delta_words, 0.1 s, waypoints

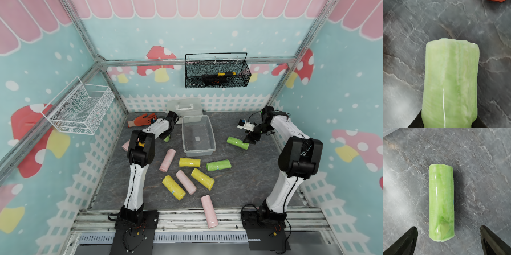R 344 696 481, -36 91 19, 44 -1 90, 79. L -214 782 555, -43 86 28, 56 1 83, 36. Camera 797, 0 78 62, 100 0 0

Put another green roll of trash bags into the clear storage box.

R left 1 down 1 near 2 tipnear 1 close 2 L right 21 up 47 near 15 tipnear 1 tipright 1 close 36
